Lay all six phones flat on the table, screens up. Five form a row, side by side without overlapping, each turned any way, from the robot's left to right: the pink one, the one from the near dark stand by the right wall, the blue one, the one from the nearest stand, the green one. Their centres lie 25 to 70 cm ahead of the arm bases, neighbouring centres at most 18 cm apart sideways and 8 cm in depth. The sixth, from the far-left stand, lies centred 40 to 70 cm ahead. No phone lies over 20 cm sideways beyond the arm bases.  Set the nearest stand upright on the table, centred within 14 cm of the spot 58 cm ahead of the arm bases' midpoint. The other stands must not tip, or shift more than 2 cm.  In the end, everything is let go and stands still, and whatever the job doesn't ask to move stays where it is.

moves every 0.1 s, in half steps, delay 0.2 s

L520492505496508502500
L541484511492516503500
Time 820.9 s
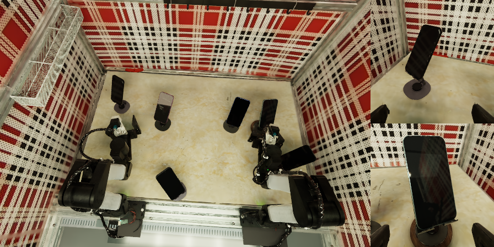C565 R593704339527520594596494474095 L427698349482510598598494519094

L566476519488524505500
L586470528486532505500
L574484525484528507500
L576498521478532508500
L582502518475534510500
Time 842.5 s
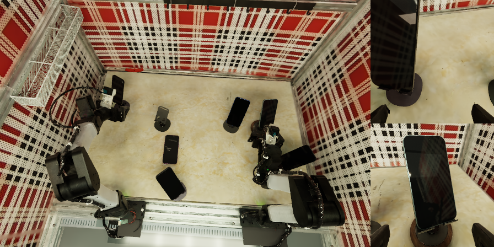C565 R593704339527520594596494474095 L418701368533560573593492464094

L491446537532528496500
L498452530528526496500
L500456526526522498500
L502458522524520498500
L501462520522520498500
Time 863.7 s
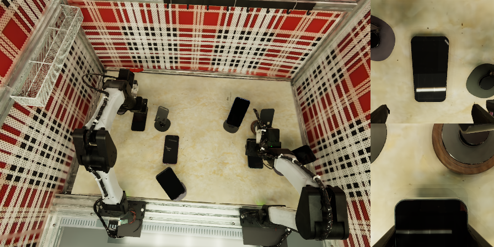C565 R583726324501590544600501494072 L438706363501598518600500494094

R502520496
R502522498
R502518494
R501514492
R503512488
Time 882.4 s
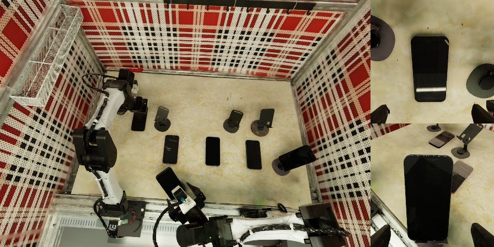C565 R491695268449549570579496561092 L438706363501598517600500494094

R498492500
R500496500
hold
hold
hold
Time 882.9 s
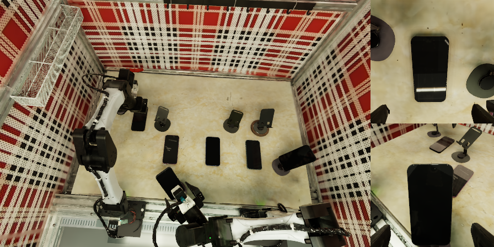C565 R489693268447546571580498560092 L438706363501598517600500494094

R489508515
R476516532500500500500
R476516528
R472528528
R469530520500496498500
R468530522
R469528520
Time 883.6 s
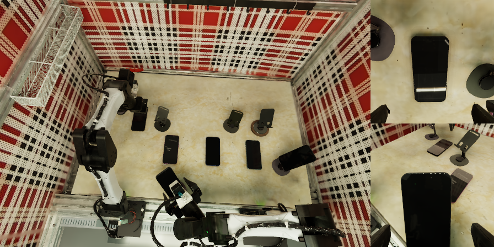C565 R487693273448545573581498559092 L438706363501598517600500494094

R473522516
R477518512498494502500
R479520510498494500500
R479522510
R481526511496496498500
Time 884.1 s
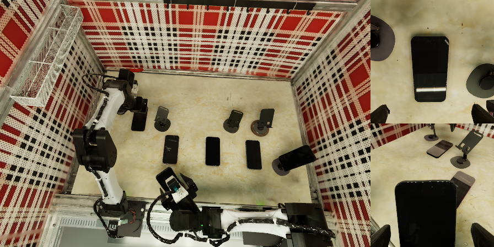C565 R484696278448544573581498558092 L438706363501598517600500494094

R481526511496496498500
R484520507
R486518501496496498500
R490516499
R490516499
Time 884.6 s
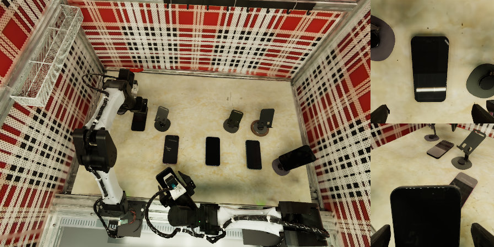C565 R482697280448544573581498558092 L438706363501598517600500494094

R492518499
R492518499
R494516498
R496508498
hold
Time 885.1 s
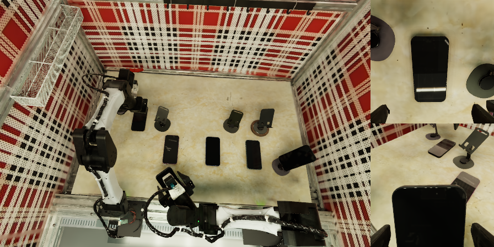C565 R481699280448545572581498559092 L438706363501598517600500494094

hold
hold
hold
hold
R502502502502500500460
R502502502502500500460
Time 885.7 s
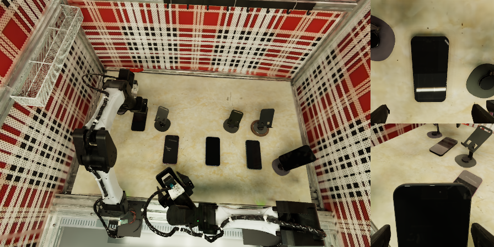C565 R480699279447546572580498560092 L438706363501598517600500494094

R502502500500500500472
R502502500500500500475
R502502500500500500475
R502502500500500500475
R500478504
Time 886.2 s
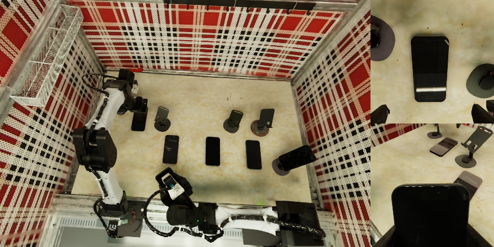C565 R480699280447546572580498560072 L438706363501598517600500494094

R499454508
R495428510498502498490
R493402513496506500490
R503404514494508502490
R519422515492508503490
R556460524488512497490
R579484533486514495490
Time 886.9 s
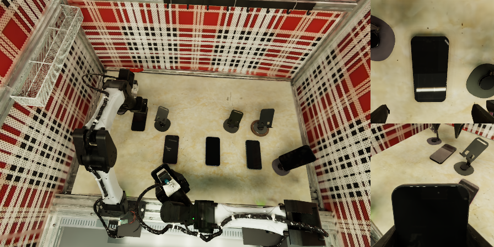C565 R478689282449547572581498559072 L438706363501598517600500494094

R574486529486512497490
R578498527484514499490
R582514524482514497490
R590526526480514495490
R574518519484512497490
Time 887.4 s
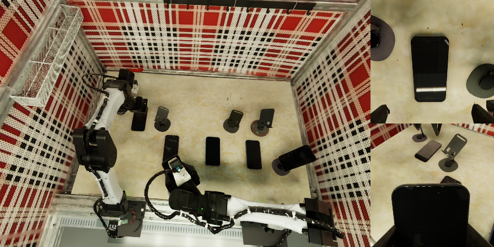C565 R489686289456554572586501552072 L438706363501598517600500494094

R569516517484512499490
R569520517484512499490
R582530524482514497490
R567522517484512497490
R563524516484510499490
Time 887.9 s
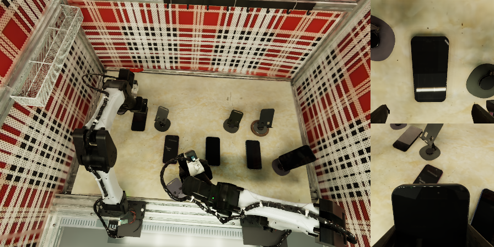C565 R501690294464561570590503544072 L438706363501598517600500494094

R565528515482510499490
R580536522480514497490
R561526516484510497490
R557528512482510497490
R559532514480510497490
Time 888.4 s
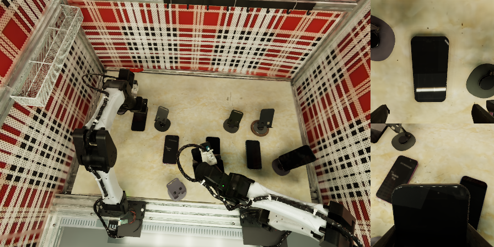C565 R517697302474570566595505532072 L438706363501598517600500494094

R572540521478512496490
R559532512484508495490
R555534508482506495490
R555536512480506495490
R566542519478510496490
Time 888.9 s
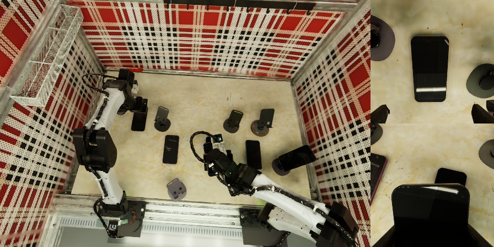C565 R528704308482577561598506521072 L438706363501598517600500494094

R555540512479508493490
R551546506477506492490
R553548510473506494490
R565552517472510494490
R553540512477508494490
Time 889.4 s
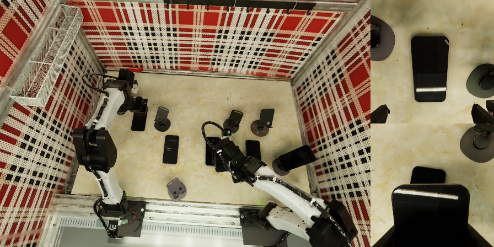C565 R538709314488583555599506512072 L438706363501598517600500494094

R543536511478504496490
R539530515478504498490
R541530519478506498490
R537524517482508497490
R523524506484504497490
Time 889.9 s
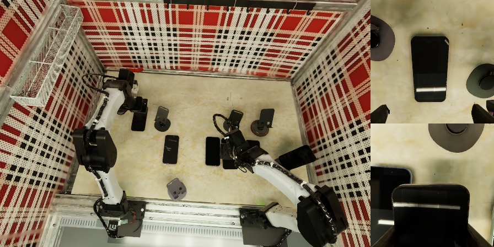C565 R552720319497591541600503500072 L438706363501598517600500494094

R512522501484502499490
R510522499486502499490
R508518499488502499490
R506510498490502499490
R502508498492500501490
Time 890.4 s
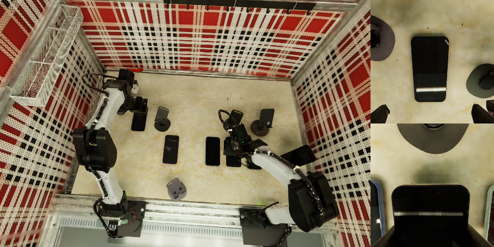C565 R557726322501594534600501495072 L438706363501598517600500494094

R500508496494500500490
R498512494
R496516494
R497512492
R499510490
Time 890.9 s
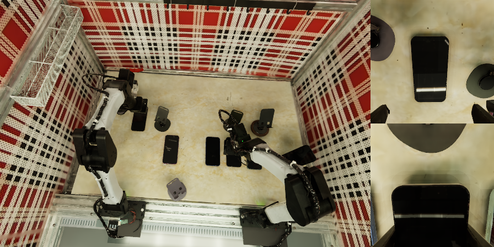C565 R558729323502595532600500493072 L438706363501598517600500494094

R499506488494500500490
R501508484492500499490
R501508484492500499490
R501506484492500499490
R501504484492500499490
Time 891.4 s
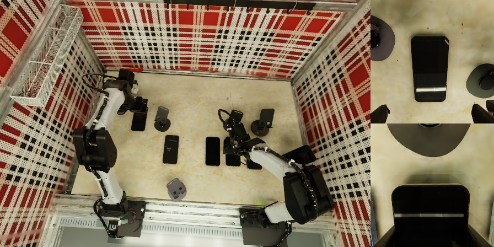C565 R558729324502595532600500493072 L438706363501598517600500494094

R501504486494500500490
R499502490
R500502494
hold
hold
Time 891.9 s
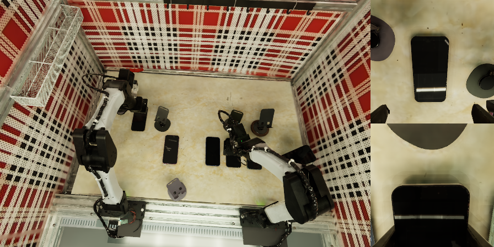C565 R558730322502595530600500493072 L438706363501598517600500494094

hold
hold
R500500500500500500523
R500500500500500500523
R500500500500500500519
hold
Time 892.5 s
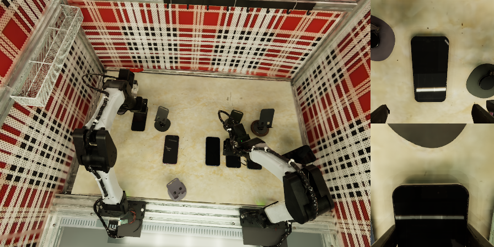C565 R558730322502596529600500493074 L438706363501598517600500494094

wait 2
R500478500502502498500
R500456500504506496500
R512428499511520491500
R520406503519530485500
R542408497525540480500
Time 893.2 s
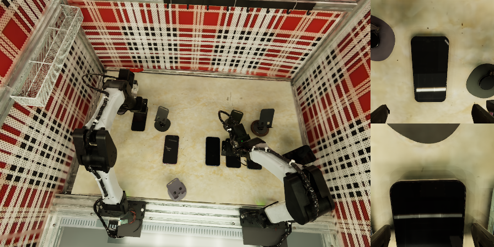C565 R558728321503596528600500491093 L438706363501598517600500494094

R563422489525546478500
R581436478524550476500
R588444474524550474500
R590450466522550472500
R589454462522550472500
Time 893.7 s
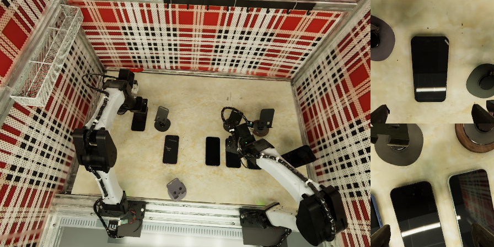C565 R565713321518590540595495469093 L438706363501598517600500494094

R589452460524550472500
R589452458524552472500
R589452458526552472500
R589454458526552470500
R591456455524550470500
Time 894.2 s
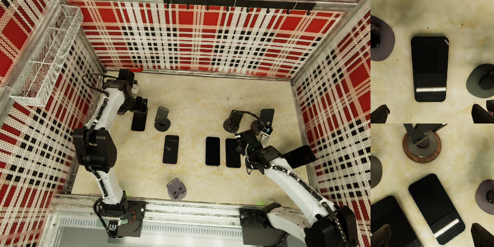C565 R578705314540581544581491442093 L438706363501598517600500494094

R589454456526550470500
R591454455526550468500
R589456456526550468500
R570464467518538473500
R564466469516534475500
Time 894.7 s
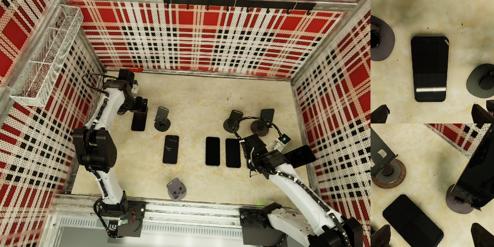C565 R591698308561569540560494420093 L438706363501598517600500494094

R558468472514530475500
R556468472514528475500
R548472475512524477500
R544474475511520479500
R538476477509518479500
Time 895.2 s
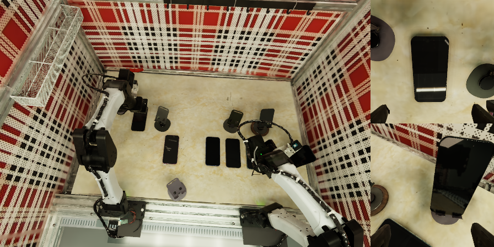C565 R600694304573560533543498410093 L438706363501598517600500494094

R537476479507516481500
R535478481505514482500
R535478481505514482500
R533478482505514480500
R527480482503510482500
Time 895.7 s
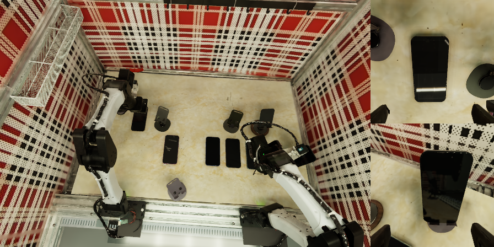C565 R604693302578555530534502406093 L438706363501598517600500494094

R523484484499508484500
R519486487497504484500
R517486489497504484500
R517486489497504486500
R515486489497504486500
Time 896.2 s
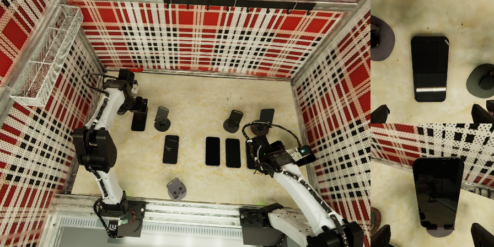C565 R606692301580553528531504405093 L438706363501598517600500494094

R513490491497502488500
R510492493497500490500
R506496498498500494500
R502496500
hold
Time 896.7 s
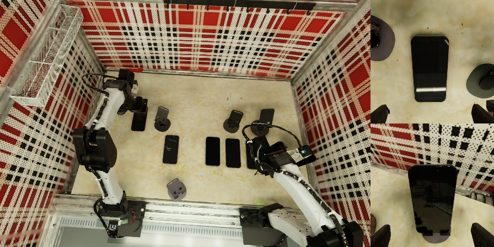C565 R608690300583549526529501404093 L438706363501598517600500494094

hold
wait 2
R519510507
R537520509
R531520510
R526520520504496502500
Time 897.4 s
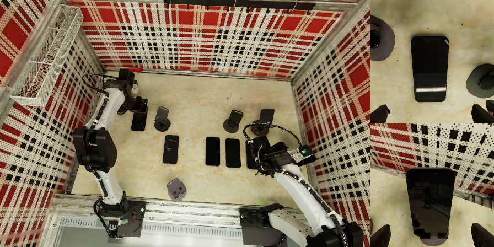C565 R609690300584548525529499404093 L438706363501598517600500494094

R520518529504494502500
R526522526504496502500
R522518525506494504500
R512514527508492505500
R508512528509492507500
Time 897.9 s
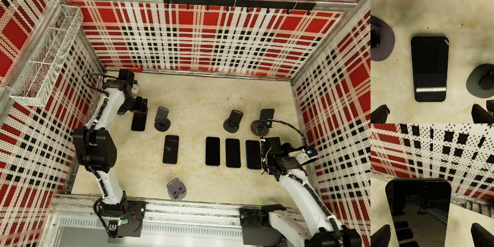C565 R618694299587545521525496403093 L438706363501598517600500494094

R506512528509492507500
R506516524507492508500
R506516524507492508500
R506516522507494508500
R502512522509494507500
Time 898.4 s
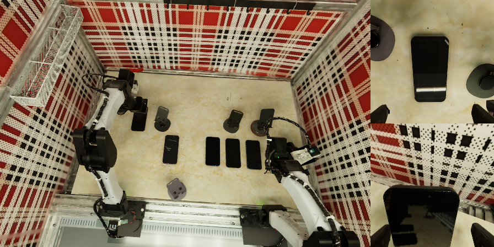C565 R622696301587545521526496403093 L438706363501598517600500494094

R497510520509494507500
R493510519507492508500
R493510517507494510500
R493510517507494510500
R493510517507494508500
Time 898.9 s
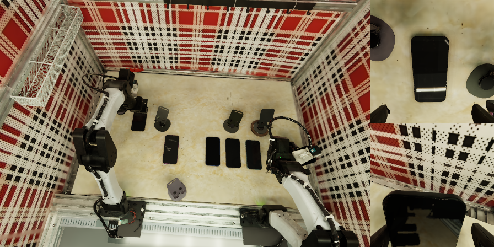C565 R623696301587544522526496404093 L438706363501598517600500494094

R493508513506496506500
R495506508504496504500
R496502506
R498500504
hold
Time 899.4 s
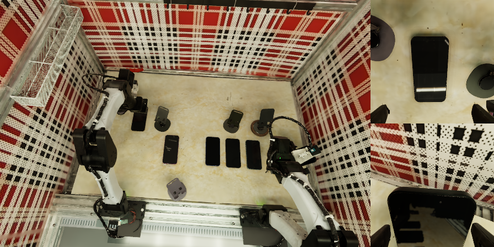C565 R622698303585547525528499404093 L438706363501598517600500494094

hold
hold
hold
R500500498500500500460
R500500498500500500460
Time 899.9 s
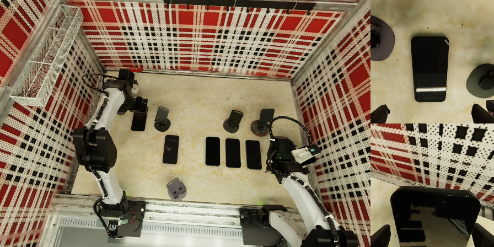C565 R622698303584547526529500404093 L438706363501598517600500494094

R500500498500500500471
R500498498500500500475
R500498498500500500475
R500500500500500500475
R504474500
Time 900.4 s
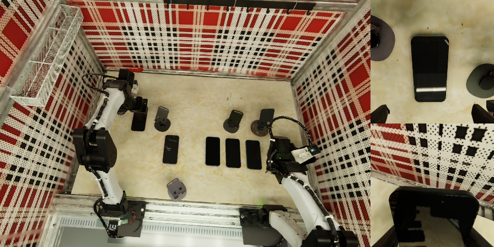C565 R622698303584547526529500404072 L438706363501598517600500494094

R508450501
R512422505496496502490
R517398511496492504490
R503412512494490506490
R489440509490488507490
R457480509483484509490
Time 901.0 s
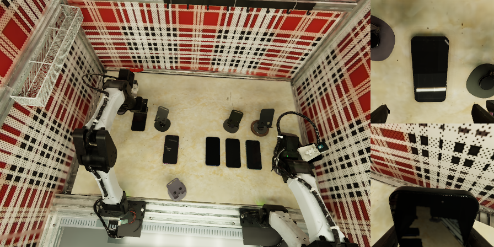C565 R624688304583549527531500405072 L438706363501598517600500494094

R432500509481480511490
R431504513485482511490
R429508511487486513490
R428510509489488513490
R417512512489486515490
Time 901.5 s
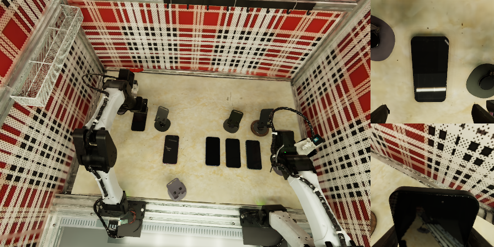C565 R614686306576557531544491410072 L438706363501598517600500494094

R438508508493492511490
R438508508491492511490
R433508511489492513490
R417512516487486515490
R435508513491490513490
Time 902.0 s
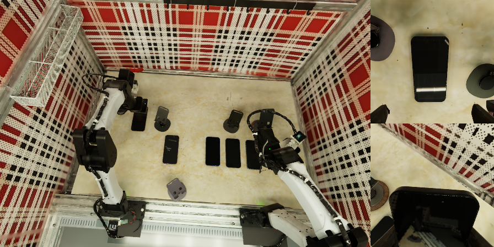C565 R600690307567566533554487417072 L438706363501598517600500494094

R436510509489490511490
R431510511487488511490
R417514516485484513490
R433510513489488511490
R435512511487488511490
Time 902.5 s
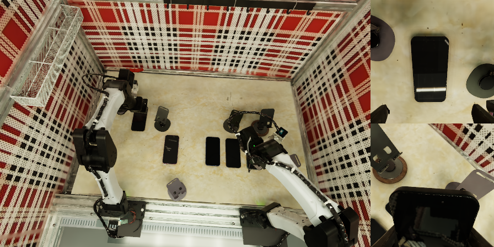C565 R587694310559573534563484424072 L438706363501598517600500494094

R429510513485486513490
R415514518483484513490
R431512513487486511490
R431514511485486511490
R427514511483484511490
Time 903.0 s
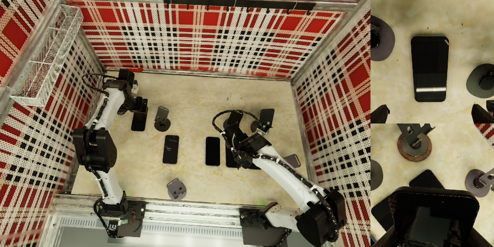C565 R570698314547581534574484435072 L438706363501598517600500494094

R411516518481480513490
R427514513485482511490
R429518511483482511490
R425518513483480511490
R411520518481476513490
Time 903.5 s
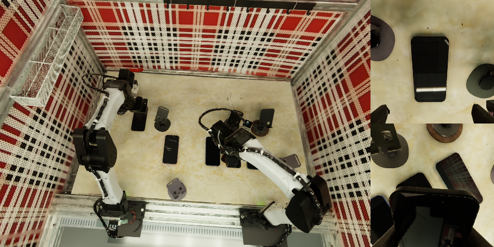C565 R556702316537588530582485444072 L438706363501598517600500494094

R427518511483480509490
R426520509483480511490
R421522512481478513490
R411526514479476514490
R426522509483480511490
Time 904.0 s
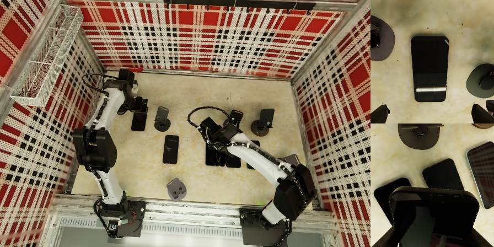C565 R544706319529592526588486455072 L438706363501598517600500494094

R426526507483478511490
R422528508481478513490
R411532512479476516490
R426528505481478511490
R430534501481478511490
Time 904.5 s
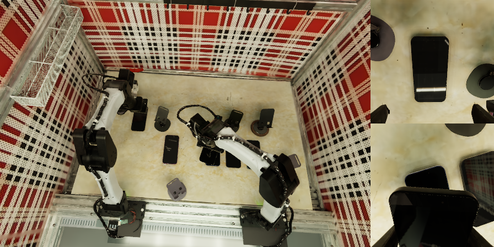C565 R530712322519596520594489467072 L438706363501598517600500494094

R428536501481476513490
R426540503481476515490
R436536501481480513490
R448534498483482511490
R458528497487484511490
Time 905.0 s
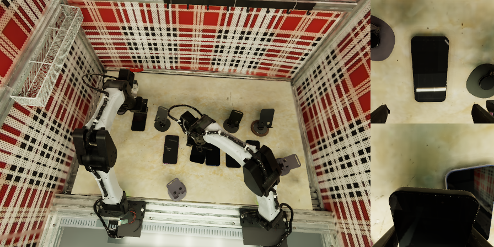C565 R517719325509599512598493480072 L438706363501598517600500494094

R466528494489486509490
R470526494489488509490
R472522496490488507490
R476520498492492507490
R482518497494494506490
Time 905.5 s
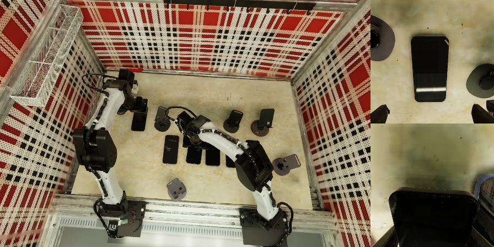C565 R511725325504600506599497488072 L438706363501598517600500494094

R484518497494494504490
R488522495494496504490
R493524492494496500490
R495520490494496500490
R497518490492498499490
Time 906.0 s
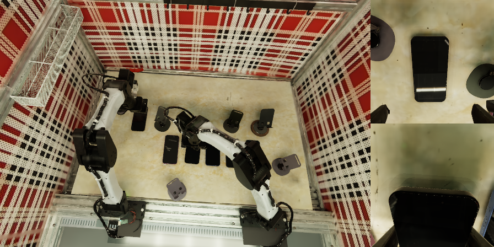C565 R509728326500600505600500492072 L438706363501598517600500494094

R499516488492498499490
R499516488492498499490
R497512488492498499490
R499510490494498498490
R498506494
